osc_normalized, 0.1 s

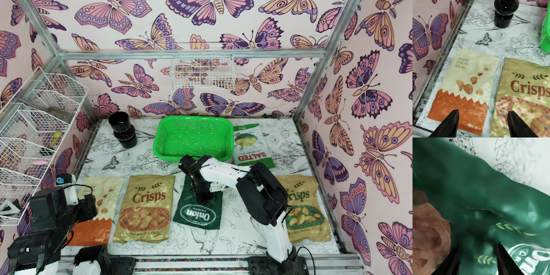R 251 -41 37, -2 0 -100, -95 -30 2, 43. L 162 345 230, 69 19 -70, 26 -97 0, 55. Camera -112 -54 895, 63 0 -78, -1 -100 0

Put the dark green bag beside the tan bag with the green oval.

[0.001, -0.002, -0.002, 0.000, 0.000, 0.000, 0.11, 0.000, 0.000, 0.000, 0.000, 0.000, 0.000, -0.16]
